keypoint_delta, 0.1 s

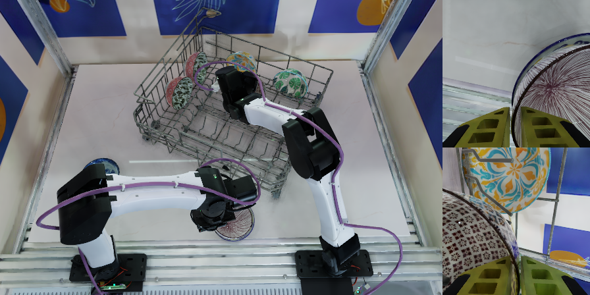R 94 790 739, 35 36 86, 14 -93 33, 5. L -29 857 280, -2 100 6, 96 0 28, 6. Camera 938, -1 86 52, 100 1 0

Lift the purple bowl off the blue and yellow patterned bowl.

R500500500501495502499505498 L499496499495500499507500502
